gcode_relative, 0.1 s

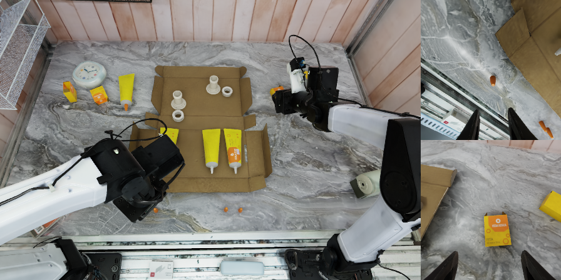R 473 -251 70, 72 16 -67, 21 -98 0, 71. L 138 133 89, 0 -1 -100, 74 -67 1, 33. Camera -5 8 702, 45 -3 -89, -2 -100 3

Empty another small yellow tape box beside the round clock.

T1 G91 G1 X1.4 Y-1.4 Z-2.3 A0.1 B-0.5 C0.1 S72.2
T2 G91 G1 X0.0 Y0.0 Z0.0 A0.0 B0.0 C0.0 S34.0
